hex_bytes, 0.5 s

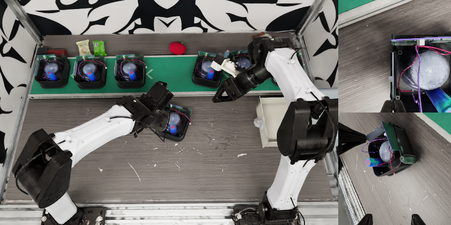R 143 728 376, -69 71 -17, 52 64 56, 37. L -63 800 336, 12 93 35, 94 1 -34, 1. Camera 881, -2 91 41, 100 2 0

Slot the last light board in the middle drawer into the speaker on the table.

80080080080080080093481D7ED83C81384A7FEFFF
